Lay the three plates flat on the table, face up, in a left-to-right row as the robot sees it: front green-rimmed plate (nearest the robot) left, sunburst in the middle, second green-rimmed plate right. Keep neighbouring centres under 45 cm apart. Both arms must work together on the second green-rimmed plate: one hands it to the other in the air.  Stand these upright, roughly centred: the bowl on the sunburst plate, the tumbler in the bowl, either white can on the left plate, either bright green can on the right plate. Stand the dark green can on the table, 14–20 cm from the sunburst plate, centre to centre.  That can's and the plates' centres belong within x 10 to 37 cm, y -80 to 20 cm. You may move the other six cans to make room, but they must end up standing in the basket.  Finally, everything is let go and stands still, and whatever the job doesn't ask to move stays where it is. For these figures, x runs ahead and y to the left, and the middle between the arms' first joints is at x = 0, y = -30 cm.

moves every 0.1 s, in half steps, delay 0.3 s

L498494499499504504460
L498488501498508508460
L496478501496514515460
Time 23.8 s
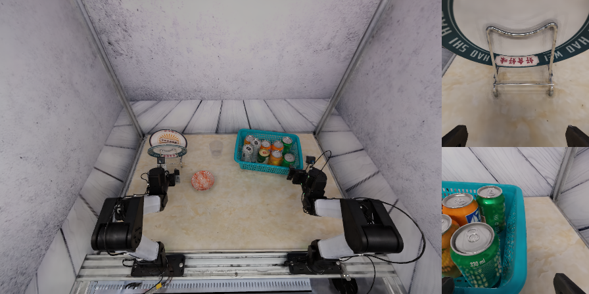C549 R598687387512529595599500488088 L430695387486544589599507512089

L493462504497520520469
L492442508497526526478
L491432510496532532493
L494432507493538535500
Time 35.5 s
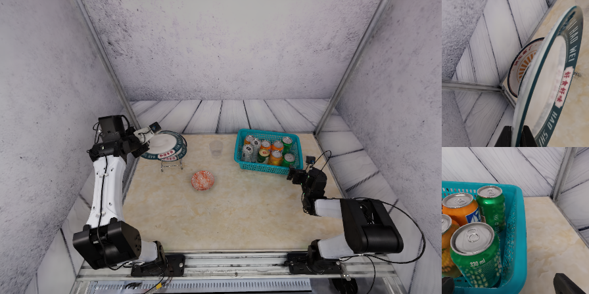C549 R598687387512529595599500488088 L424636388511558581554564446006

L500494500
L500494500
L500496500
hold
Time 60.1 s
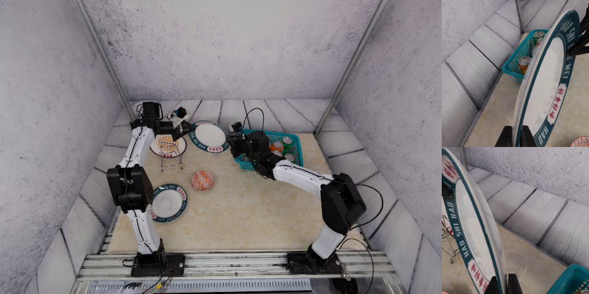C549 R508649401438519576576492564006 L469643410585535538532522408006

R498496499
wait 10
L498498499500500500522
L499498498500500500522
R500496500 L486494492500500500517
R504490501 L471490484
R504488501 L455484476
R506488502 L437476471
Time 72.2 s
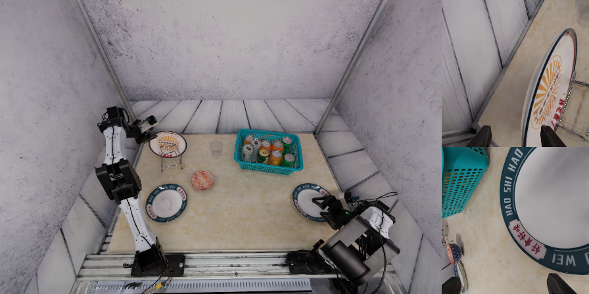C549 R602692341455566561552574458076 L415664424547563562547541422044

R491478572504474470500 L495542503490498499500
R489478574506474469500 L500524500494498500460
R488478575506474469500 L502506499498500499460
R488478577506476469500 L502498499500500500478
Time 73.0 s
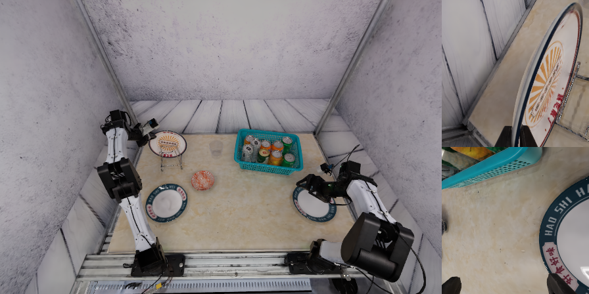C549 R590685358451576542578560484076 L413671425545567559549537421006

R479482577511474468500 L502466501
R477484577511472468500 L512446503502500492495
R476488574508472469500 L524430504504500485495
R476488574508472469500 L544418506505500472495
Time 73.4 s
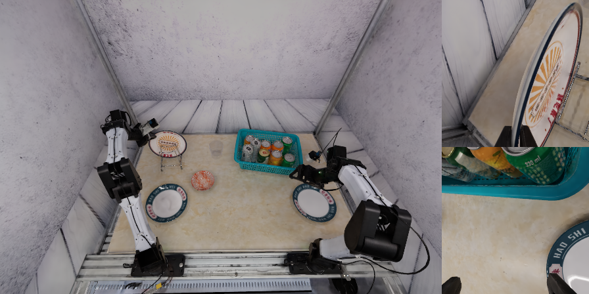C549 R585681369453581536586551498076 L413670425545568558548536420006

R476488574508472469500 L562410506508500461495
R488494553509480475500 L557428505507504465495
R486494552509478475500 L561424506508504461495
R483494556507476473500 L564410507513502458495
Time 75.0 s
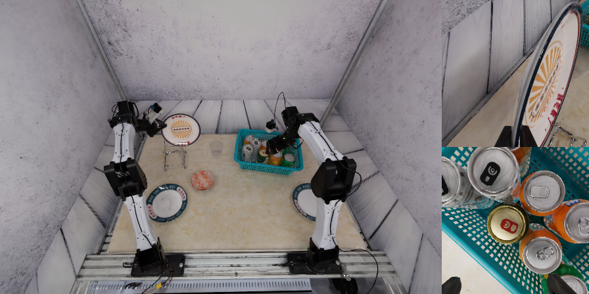C549 R564674404473594523584511554076 L429656430560551561564515424006

R492508529507492489500 L505470497509504498495
R491508533509492490500
R491508535509492490500 L497510505
R493510527507494489500 L497510505
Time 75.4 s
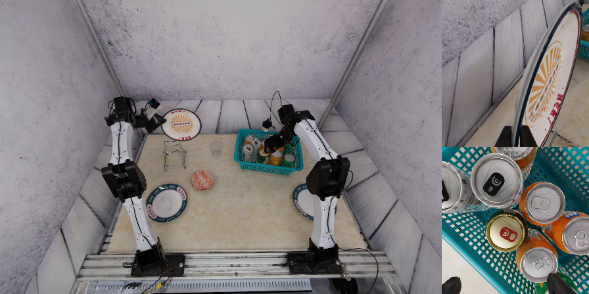C549 R563675406476594522581507559076 L432645428564544563561521424006

R496510524506496491500 L497510505
R497510518506498493500 L497512505
R499508520506500493500 L497514505
R499508520505500495500 L497516503
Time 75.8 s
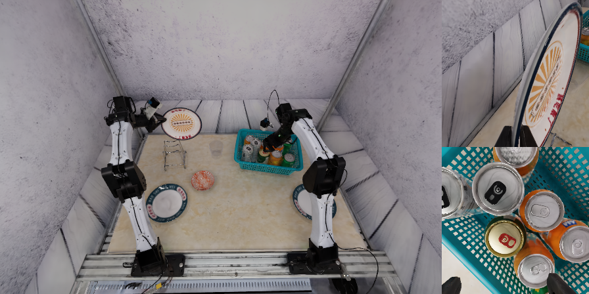C549 R562674408477595523579505561076 L432645428564544563561521424006

R499508520505500495500 L497516503
R497508518505500495500 L495516503
R498506514505500497500 L497516503
R499500512 L497514503
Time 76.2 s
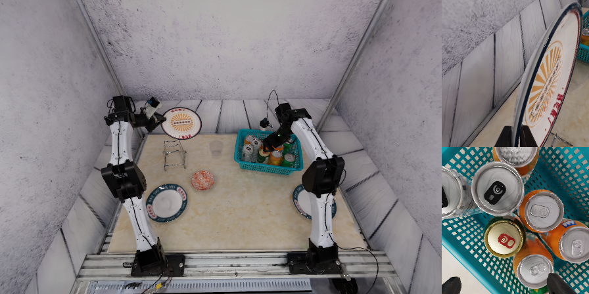C549 R562675408478595522579503562076 L432644428564543563561521424006

R499498510 L497514503
R500498506 L497514503
L497512503
L498508501
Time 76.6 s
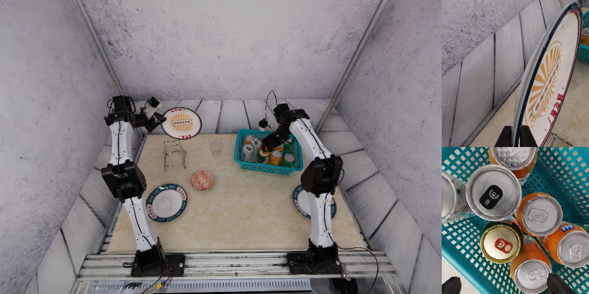C549 R561676410480595524579501562076 L432644428564543563561521424006

L498504499
hold
hold
hold
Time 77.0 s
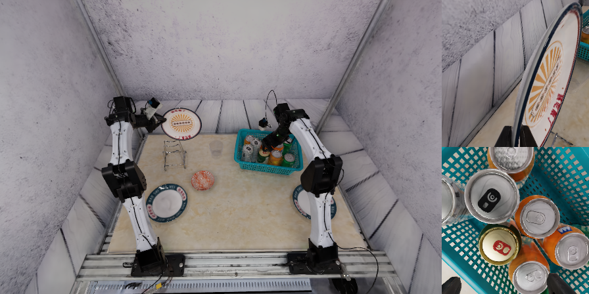C549 R561676410480595525579501562076 L431646429564544563561521424006

R496502499498504499500 L509496490495498495495
R492504498496508499500 L515490481492496492495
R486510498493514496500 L528482466488490484495
R479516494489518493500 L538454450488486482495
R479532494486518492500 L552436437489484480495
R484544491482516491500 L560428437491484479495
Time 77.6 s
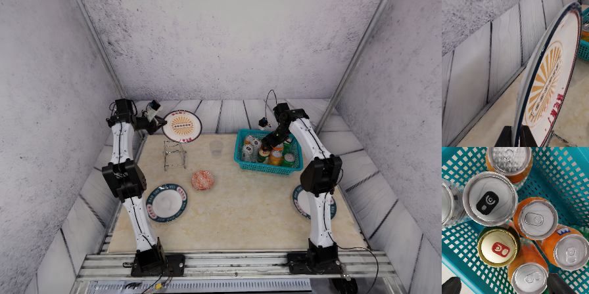C549 R561676411480595526580500560076 L432653428564547561564511424006

R494546490482512491500 L559446443491482479495
R503542490484510491500 L553466448487482480495
R506524487488506493500 L546484452486480482495
R504508486493504496500 L543490456486480484495
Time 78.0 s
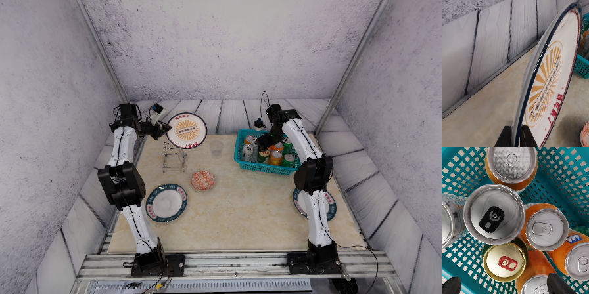C549 R557681413485596522583500556076 L440651418565548559569495428006

R501500488495504497500 L543492456487480486495
R501498488 L542488457489480487495
R499514489493502496500 L542488457491482487495
R498530491491502495500 L540490457491482487495
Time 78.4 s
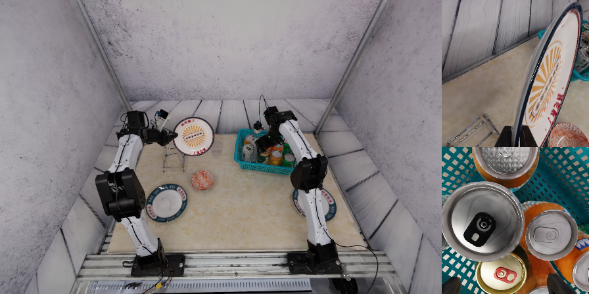C549 R557684413487597520584500554076 L448657409564551557574479436006

R498552493489502495500 L539492461493482488495
R498564493488502493500 L539496461493482488495
R500564494489502493500 L539498461493480488495
R498556499493502496500 L537496462493480488495
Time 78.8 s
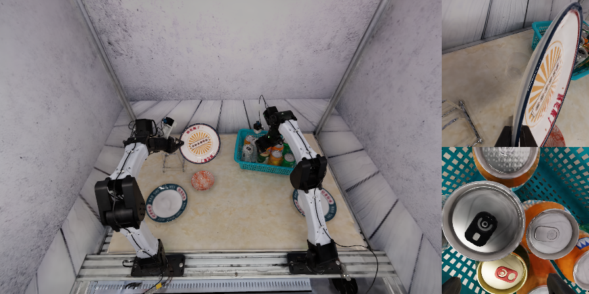C549 R557686413488598518584501554076 L456662401563555555577467445006

R498536501 L537496462495480488495
R497520503 L536494464495480486495
R500512500 L536496464495480486495
R498512499 L536496466495482486495
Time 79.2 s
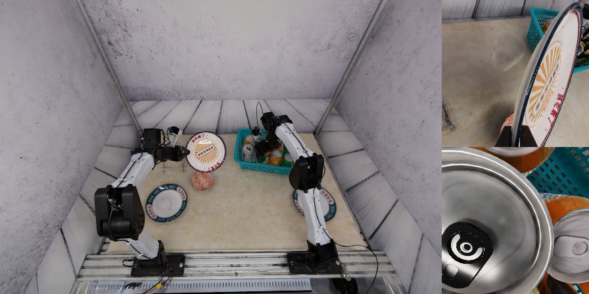C549 R557693412490599513584501554076 L463669392562558553578457456006

R498512499 L536498466495480486495
R498512499 L536498466495480486495
R498512499 L536498466495480486495
R501510498 L535496468496480484495
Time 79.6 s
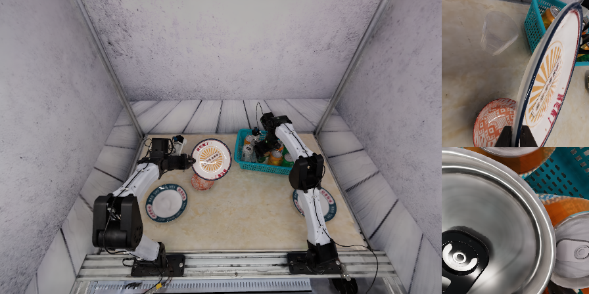C549 R557694412490599513584501554076 L469676384562560551579448466006

R501506496498500499477 L535496470498478485495
R501504496498500499476 L535498470496478484495
R501500496498500499487 L535498470496478482495
R502500494498500499488 L536496474496478482495
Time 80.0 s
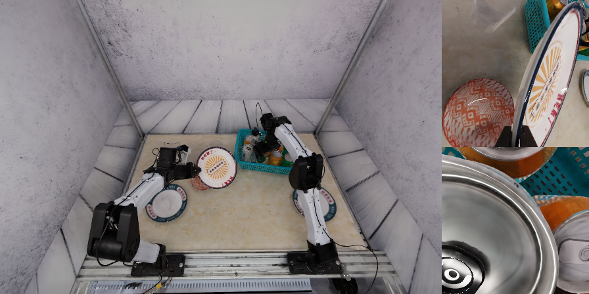C549 R557695412491599514585500553071 L475681376561562548578442477006

R501500496498500499488 L536496474497476481495
R501500498498500499488 L538496475497476481495
R503482497502500501490 L538496475497476481495
R503464497504500501490 L537494477497474479495
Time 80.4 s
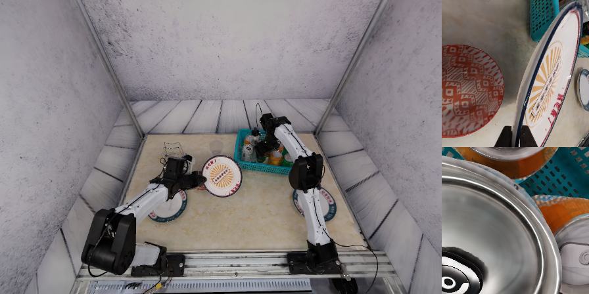C549 R557695412491599514585500553066 L482688366561565546575435491006

R504436493509500505490 L538492481499474479495
R506406491512500507490 L538492483500474477495
R506402491514500508490 L527480499505478481495
R510374486521500514490 L524476504505478481495
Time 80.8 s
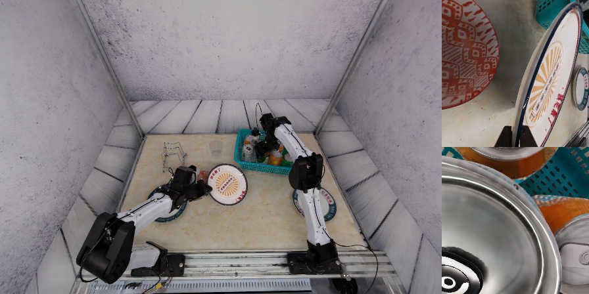C549 R557695412491599513585501553066 L489695357562566543572430504006

R512352485531500516490 L526474505507478481495
R511358489531500516490 L521472508510482484495
R513350497539500519490 L522476504509484484495
R518354496542500522490 L525480498505482483495
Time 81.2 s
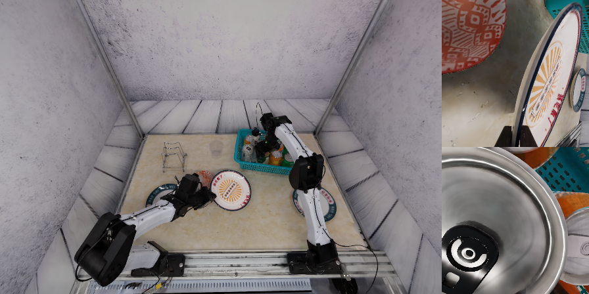C549 R556692409489599512584503554066 L493699352561566543568428514006

R522360489542500522490 L536488489501480480495
R520366495544500522490 L544498476498478477495
R517368505544500520490 L544502476496476476495
R511390513540500515490 L540506482495472478495
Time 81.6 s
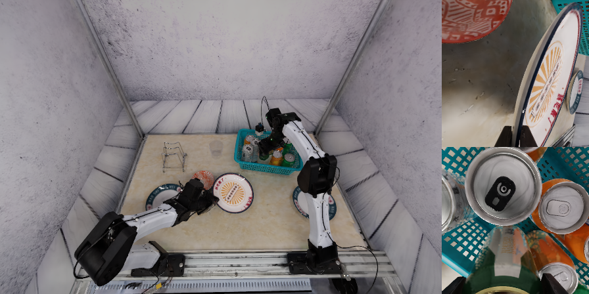C549 R558680405483597519585504553066 L497701347562566542564426521006

R505410522534498511490 L539506486495470478495
R502422523531498508490 L533512499499472479495
R505426522529498508490 L527522507503474480495
R505428520527498507490 L517524521509478482495
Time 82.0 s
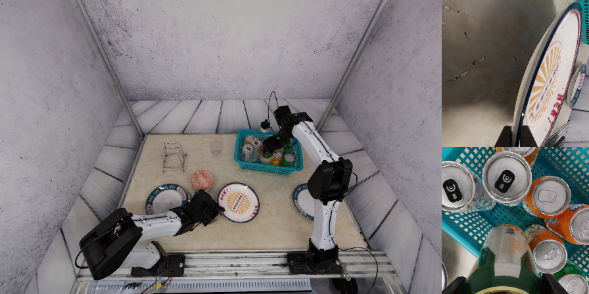C549 R560672403479594526585504553066 L503708337563567539559426532006

R506428518527498507490 L513518528515482483495
R504430516525500507490 L502520523513486491495
R503438513521500506490 L495522519509488496495
R498460508513500506490 L488516513506490500495
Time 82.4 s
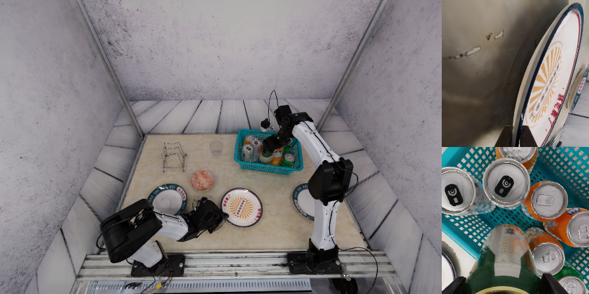C549 R560671404478593529585504553066 L507715336565564541552423537006

R492486506505498503490 L485512508504490501495
R492502506 L484510506503490505495
R493504504 L484510504503492505495
R495504505 L485506508503492505514
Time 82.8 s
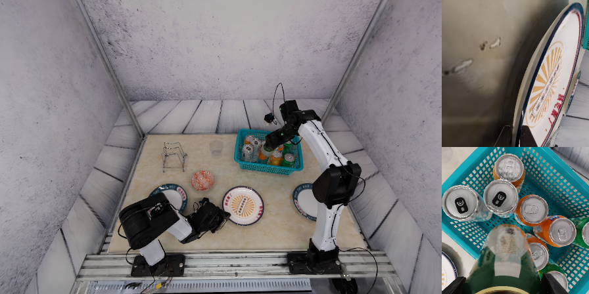C549 R561663405476590538585500553066 L509717337567560544549420534006

R495504505 L487500509501492504511
R497508503 L489496510500492506516
R497510503 L494492509500494506507
R498514501 L482490499500494506505
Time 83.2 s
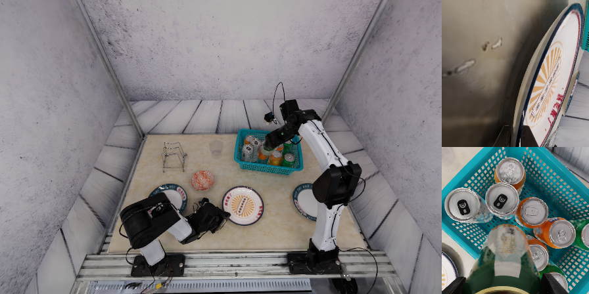C549 R561662405475589538585500553066 L508716338567559545548419535017

R498514501 L471492492500494506500
R499512502 L459478483501494504500
R502510501 L454472479501494504500
R500504500 L460478485500494506500
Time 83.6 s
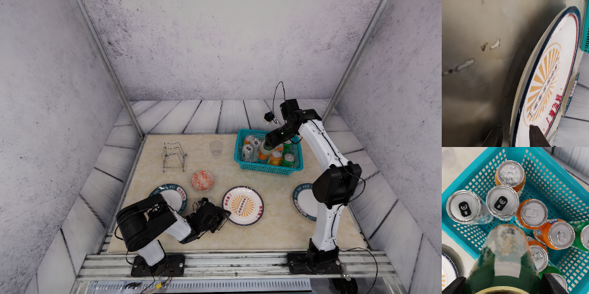C549 R561662405475589539584500554066 L508715337566559545548420535024

L472482490500496508500
L473492493497496512500
L475490493497496512500
L480484497500496508500
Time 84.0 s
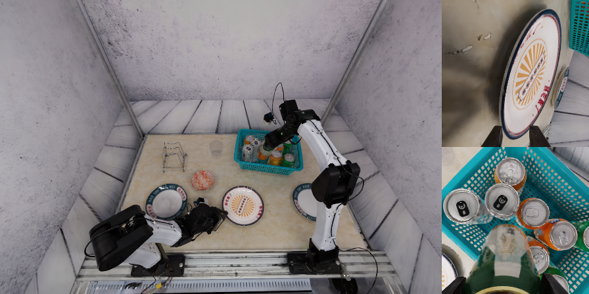C549 R560663406475589538584501554066 L504708335568557547546418534024

L485486500500496508500
L489484503500496506500
L492480506503496505500
L494474507503496503500
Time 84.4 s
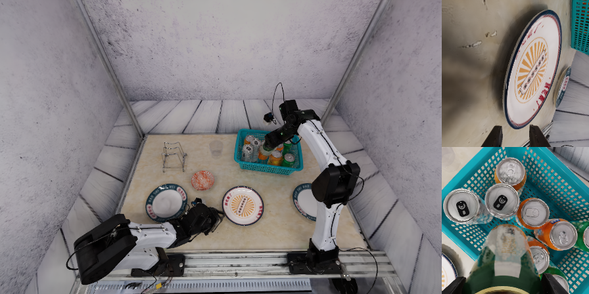C549 R560663406475589538584501554066 L501707333566559546548420535024

L496474507
L495478509503496503500
L497484510503496503500
L497488510503496503500
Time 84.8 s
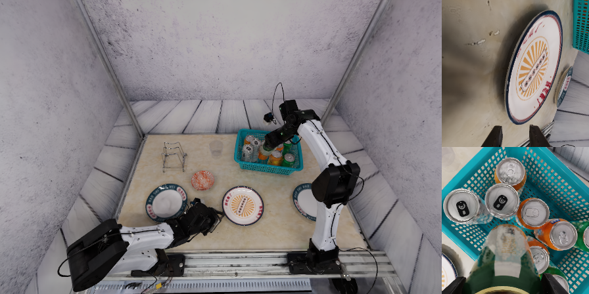C549 R560663406475589538584501554066 L500705332565561545549421536024

L499486510506496502500
L501484513506496500500
L501484513506496500500
L501484511506496500500
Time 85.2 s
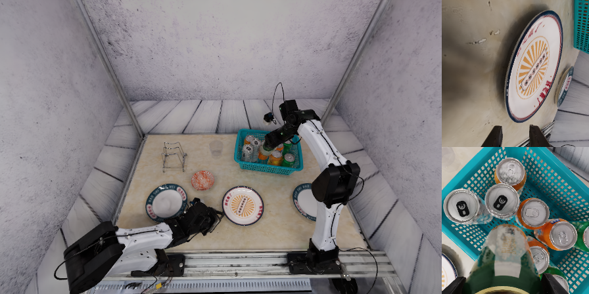C549 R560663406475589538584501554066 L500705332565562544550422537024

L500488506
L499496504
hold
hold
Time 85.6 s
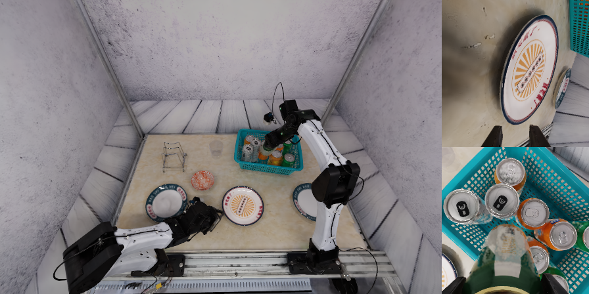C549 R560663406475589538584501554066 L500703333564560547548420536024

hold
hold
R501494490501494498490 L495500505495498503516
R501488480501488498490 L489498511493492504516
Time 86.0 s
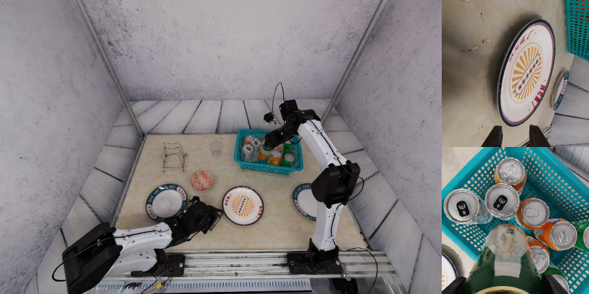C549 R560663406475589538584501554066 L500703334564560548548420536024

R502482461501478496490 L482494522488486507509
R503474443502470494490 L471494532483478510500
R502470422502464494490 L458492541476470512500
R506470406500460494490 L449496542469464516500
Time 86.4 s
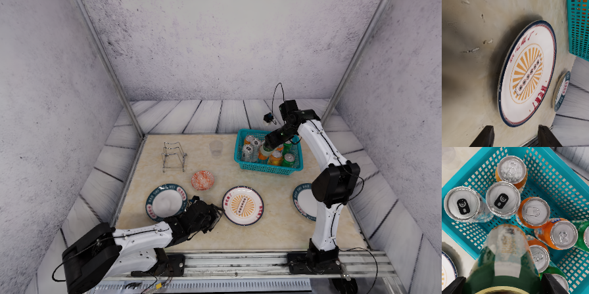C549 R561664405475590536583500556066 L499702335561562548549422538039

R505480402498458493490 L441502542464462519500
R507492403496456493490 L436508539461460523500
R509510405492456492490 L431514533458458524500
R511520406490456491490 L430512531456458524500
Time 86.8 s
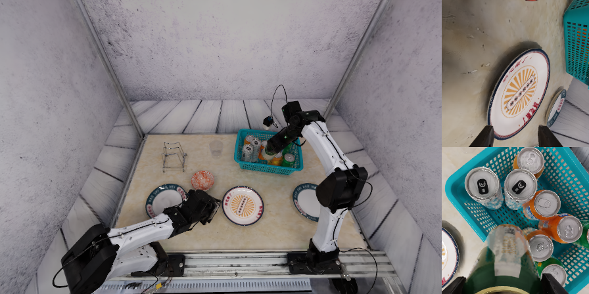C549 R561660395473591532572497570066 L495697344551569551545428552039

R512528408490458491490 L430510531456456524500
R514530409490458491490 L428510530456456524500
R515534411490458491490 L429510525458458524500
R515538413490458489490 L430510521458458524500
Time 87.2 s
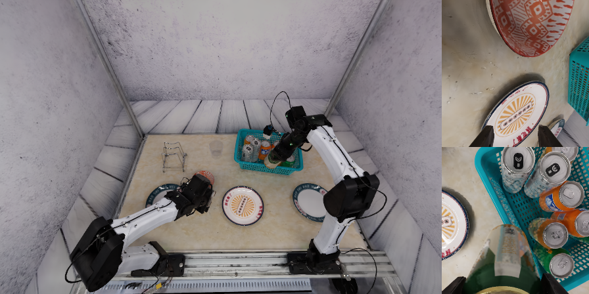C549 R562662383472593524556496583066 L487694353533581548539442572039

R516546415490456489490 L437510512461464521500
R516550417489456489490 L442510507466466518500
R517552422490456489490 L449514497471472515500
R518554424491458487490 L459514491474478514500
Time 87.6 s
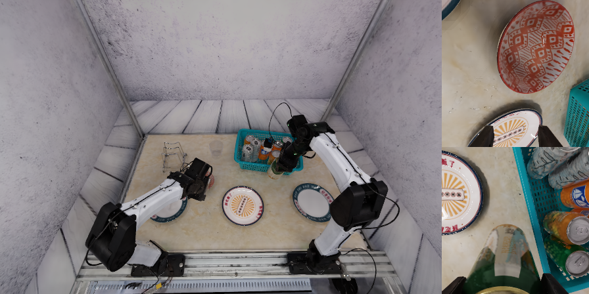C549 R564667372474595515539496592066 L480692362517590539528457586039

R520556425493458488490 L468516487481484509500
R520556425492458485490 L477514486486488507500
R521560429492460485490 L481516485488492505500
R520564433492462485490 L485514486490492506500
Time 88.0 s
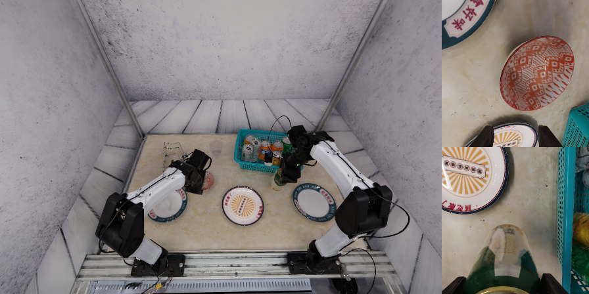C549 R566675363476597507520498598066 L475691364509594533522466591039

R516570440491468487490 L485512488491494504500
R512574447492474490490 L486512490491494504500
R508566461494482492490 L488512491493494502500
R508558469495488495490 L493508494495496503500
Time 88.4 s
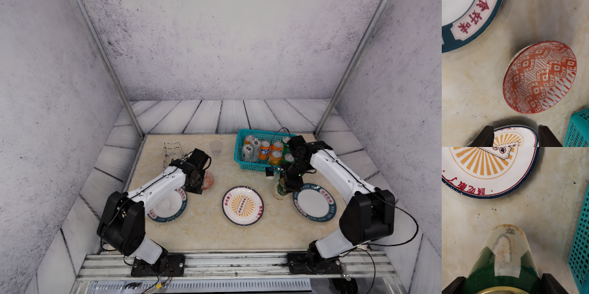C549 R568683357480598503506498600066 L475692363508595532521467592039

R506536477495492497490 L497504497
R506524477495496497490
R507516473493496496490
R507516467489496495490
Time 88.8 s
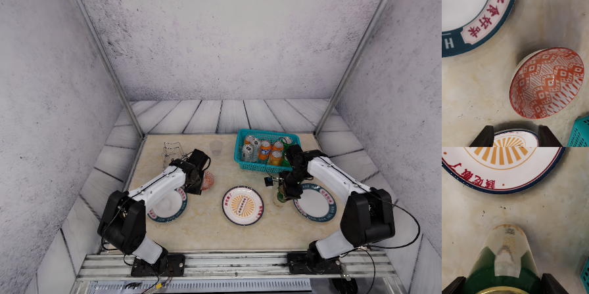C549 R569692354482598502498498600066 L473693362506596529519471594039

R508516463487496494490
R508516461487498494490
R507520465489498495490
R505520472490498497490
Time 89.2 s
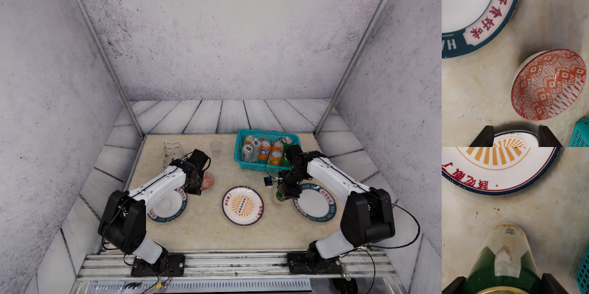C549 R569692355481598503497496600066 L473693362505596529519471594039

R504520485494498498490
R502518492
R501514496
R501510498
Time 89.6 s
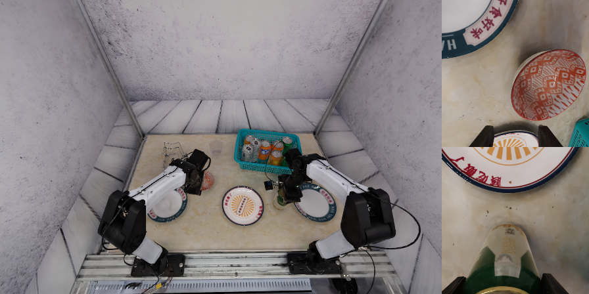C549 R570695351483599499496501600066 L473693362505596529519471594039

R501510498498500499523
R501508498498500499523
R501508498498500499517
R501508496
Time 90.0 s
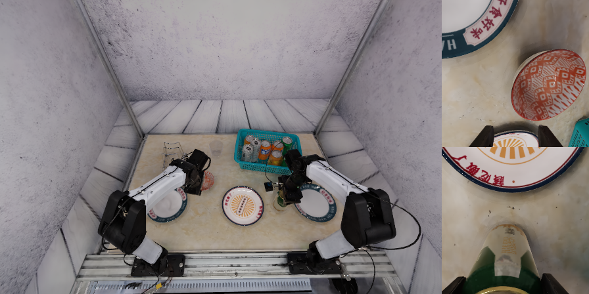C549 R570696351483599499496500600071 L473693362505596529519471594039

R502494494
R503482495
R505462495
R505448497
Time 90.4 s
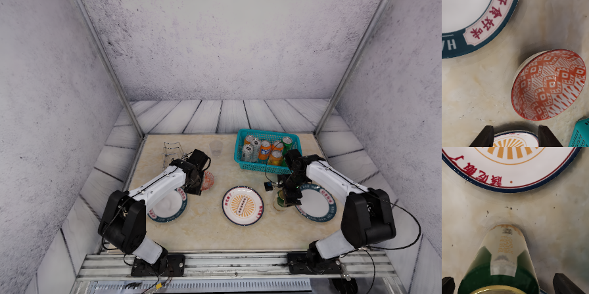C549 R570696352483598500496500600088 L473693362505596529519471594039

R504448499
R505454495
R507462489
R506464491
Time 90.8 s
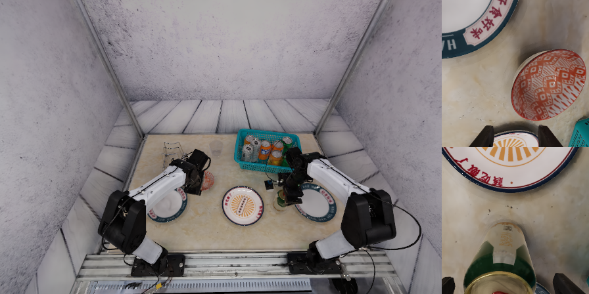C549 R569691352483598500496499600088 L473693362505596529519471594039

R506466493
R506470493
R506472493
R506472493
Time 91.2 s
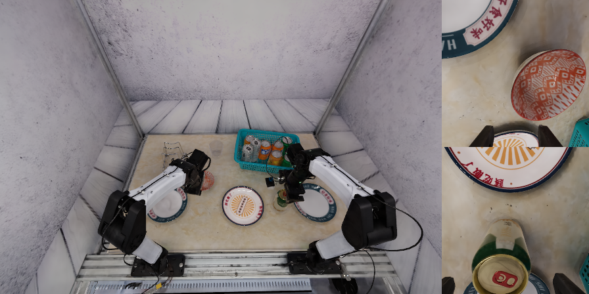C549 R570687352483598499495500600088 L473693362505596529519471594039

R507470496
R507476498
R507480498
R507486498
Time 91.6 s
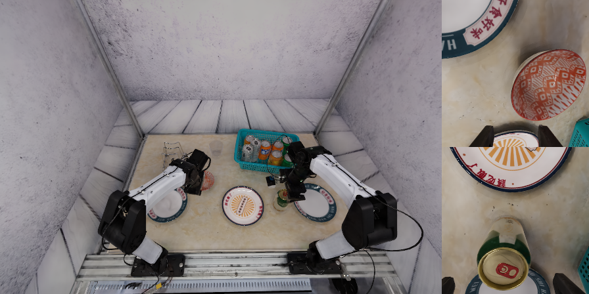C549 R570684351483599499495501600088 L473693362505596529519471594039

R507488498
R506488500
R506488500
R504490501
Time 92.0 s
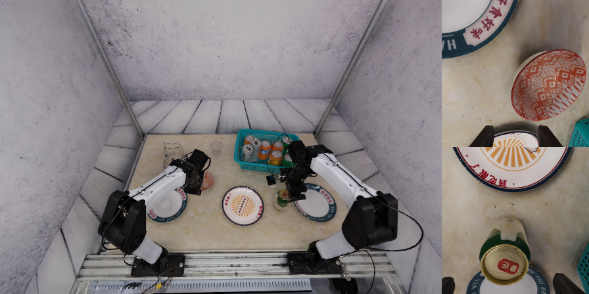C549 R570683351483599498494501600088 L473693362505596529519471594039

R502494499
hold
hold
hold
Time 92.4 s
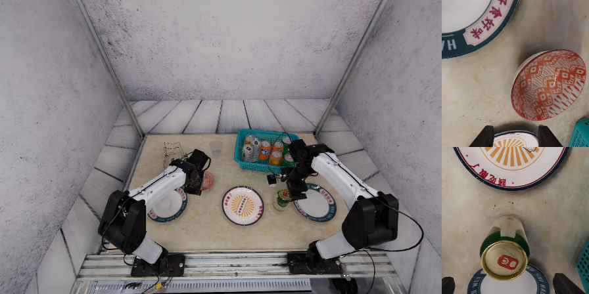C549 R570682351483599498495501600088 L473693362505596529519471594039

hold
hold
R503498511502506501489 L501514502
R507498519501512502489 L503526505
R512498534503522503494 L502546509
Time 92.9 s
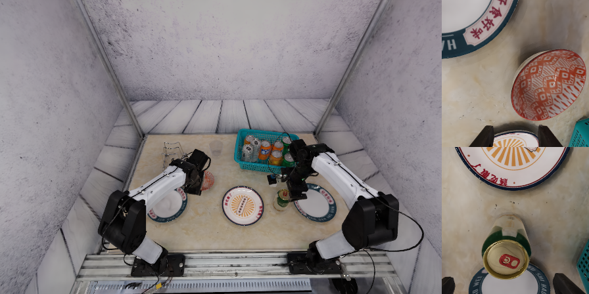C549 R570682351483599498495501600088 L473693362505596529519471594039

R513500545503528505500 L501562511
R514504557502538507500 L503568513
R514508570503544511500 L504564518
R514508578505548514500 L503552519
